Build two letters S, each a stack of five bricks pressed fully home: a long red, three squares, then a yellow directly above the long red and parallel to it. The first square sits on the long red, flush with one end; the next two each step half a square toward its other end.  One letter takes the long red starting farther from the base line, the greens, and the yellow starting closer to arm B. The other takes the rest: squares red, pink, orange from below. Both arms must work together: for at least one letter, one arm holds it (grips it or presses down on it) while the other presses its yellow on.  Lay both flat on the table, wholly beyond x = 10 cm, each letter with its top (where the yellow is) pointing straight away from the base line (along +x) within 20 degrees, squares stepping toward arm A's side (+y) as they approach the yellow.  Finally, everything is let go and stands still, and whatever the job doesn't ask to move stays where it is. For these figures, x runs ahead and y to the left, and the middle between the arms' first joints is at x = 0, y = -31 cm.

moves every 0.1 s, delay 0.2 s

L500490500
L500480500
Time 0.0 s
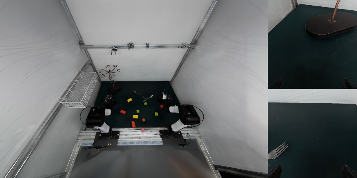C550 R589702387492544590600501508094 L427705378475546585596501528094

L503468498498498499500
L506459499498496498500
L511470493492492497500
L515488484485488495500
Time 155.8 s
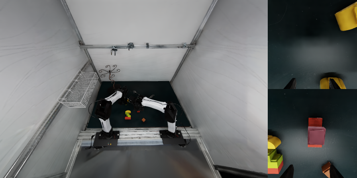C550 R512699338500598517600498508055 L472706360503600502600497502053

R482493497534504507500
R482491497535504507500
R481490497535504508500
R482490496535505508500
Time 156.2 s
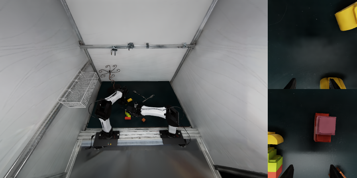C550 R507704331500589546599495510055 L472706360503600502600497502053

R483492495534505507500 L509500494499504500500
R484496494534505506500 L518501488499507500500
R488500495531505504500 L529501480498512501500
R491499495529504503500 L534501475497514501500
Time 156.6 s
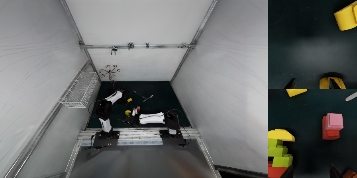C550 R502704326496574567600498509055 L473706359503600502600497500053

R493495498525504503500 L529502476497512501500
R494492499522503503500 L528502475496511501500
R494491500519503504500 L529502475496512501500
R493489499517502503500 L530502474496512501500
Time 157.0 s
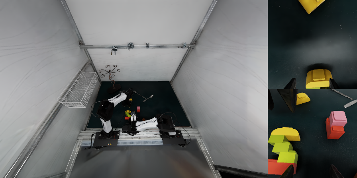C550 R499707323496557582600497507055 L485706352503600500599497484053

R495488501513501502500 L533503474496513501500
R497488502510501501500 L535503475496513502500
R498489503507500500500 L535504477496513502500
R498490503506500500500 L535505476495513502500
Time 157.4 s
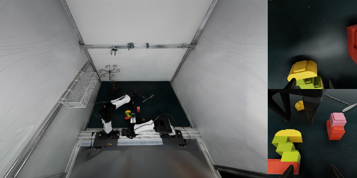C550 R498707322496548588600499505055 L495706344502600498595498469053

R498491502506500500500 L534505475495512503500
R498491502505500500500 L533505476495512503500
R498493501504500499500 L533505475495513503500
R499496501503500499500 L532506475495513504500
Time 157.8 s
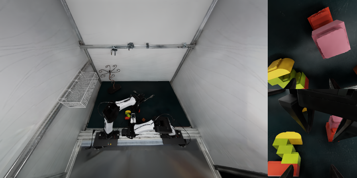C550 R498706322496545589600500504055 L509706335500600495588497453053

L531506475495513504500
L530506476496513504500
L525506478496512504500
L520505481496510504500
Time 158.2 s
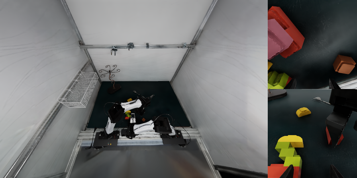C550 R497704323496543590600499504055 L520706328499600493581497442053

L515506485496508504500
L509506489497506504500
L507506490497505504500
L506506491497505504500
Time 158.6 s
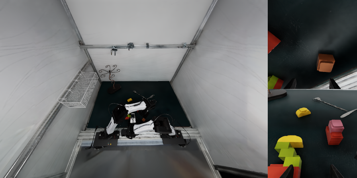C550 R497704323497542591600499504055 L528707322497600492575497433053

L507506492498504504500
L506507492498504504500
L505507492498504504500
L505507493498504504500
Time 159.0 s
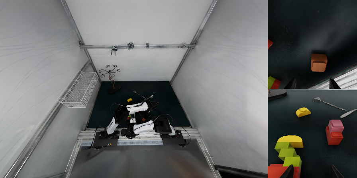C550 R497704323497542591600499504055 L531706319496600491572497431053

L504506494498504503500
L502507496498503503500
L500507497498502503500
L499507498498501503500
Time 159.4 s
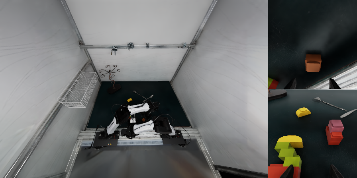C550 R497704323497542591600499504055 L533707318495600491570497428053

L499507498498501503500
L499507498498501503500
L499507498498501503500
L499506498498501503500
L499503498
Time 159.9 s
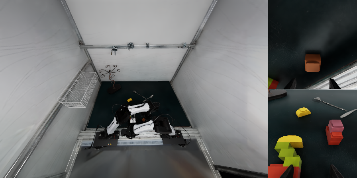C550 R497704323497542591600499504055 L533707318494599491569497428053

hold
hold
hold
hold
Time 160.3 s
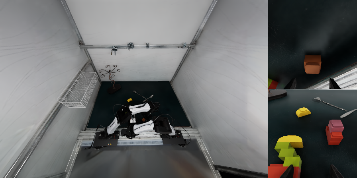C550 R497704323497542591600499504055 L532708317492599489569498428053

hold
L499506499
L498511498
L497520497
L495527496
L496526497
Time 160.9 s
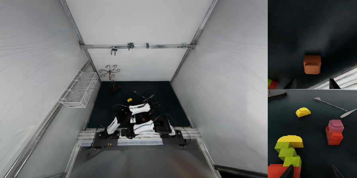C550 R497704323497542590600499504055 L532710317491599489569498427053

L499523498
L502517500502500497500
L502513500501500497500
L502509500
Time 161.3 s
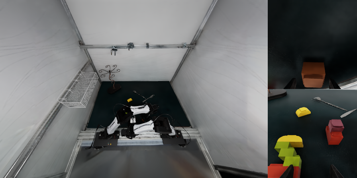C550 R497705323497543590600499504055 L530717315490599488568498427053

L501506501
L500504500
L498504500
L498504500
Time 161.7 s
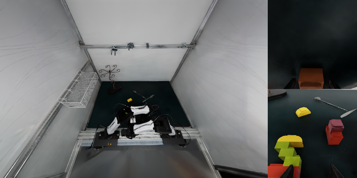C550 R497705322497543590600499504055 L531718316492599489568498427053

L497504500
L498503500
hold
L500499500501500499460
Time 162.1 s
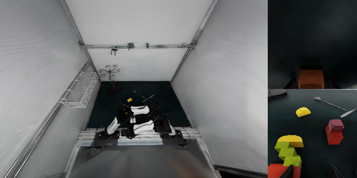C550 R497705322497543590600499504055 L531719315492599489568498427053

L500499500501500499460
L500498500501500500465
L501496501501500500469
L501496501501500499469
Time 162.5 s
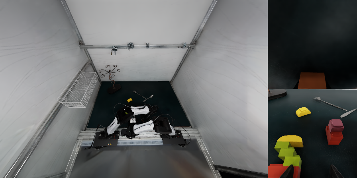C550 R497705322497543590600499504055 L530720315492599489568498427031

L501496501500500499469
L501497500
L501497501
L501487501
L501477501
L501462502501499499490
L501450504501497499490
L499457504
